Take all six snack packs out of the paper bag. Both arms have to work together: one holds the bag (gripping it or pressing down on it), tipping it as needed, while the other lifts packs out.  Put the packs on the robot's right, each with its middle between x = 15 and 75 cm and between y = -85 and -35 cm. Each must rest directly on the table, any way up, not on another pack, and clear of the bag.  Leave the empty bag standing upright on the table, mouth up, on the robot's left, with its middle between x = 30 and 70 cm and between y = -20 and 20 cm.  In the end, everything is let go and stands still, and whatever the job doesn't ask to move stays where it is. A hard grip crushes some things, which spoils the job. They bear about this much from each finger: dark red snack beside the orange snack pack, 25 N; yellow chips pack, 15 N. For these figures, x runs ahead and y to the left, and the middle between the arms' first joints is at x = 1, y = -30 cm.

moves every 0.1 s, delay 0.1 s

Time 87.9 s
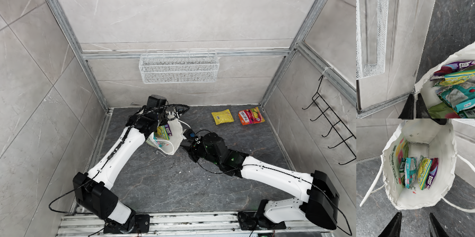C550 R498669352433540562561483577036 L474650387503562579521577439003

R482522527504515501500
R483519530505516502500
R483513534506517505500
R482510533506516505500
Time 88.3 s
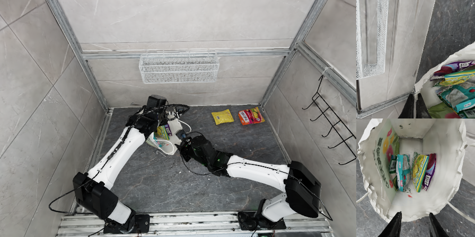C550 R492677359442540571570480569036 L474650387503562579521577439003

R481516534504515504500
R481518534503515503500
R482516532503513503500
R482519532500510503500
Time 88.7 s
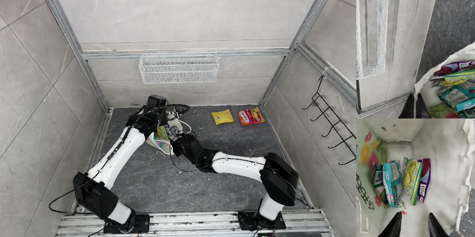C550 R485681369450535579579480558036 L474650387503562579521577439003

R482522533497508502500
R486518528497506502500
R487522528494504500500
R491527530490502498500
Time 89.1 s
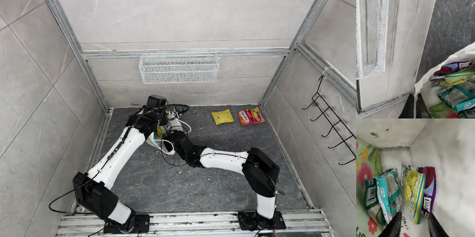C550 R477683377453534581582483554036 L474650387503562579522577439003

R488525534489500499500
R487527532488498499500
R486530523489497498500
R485536517490497497500
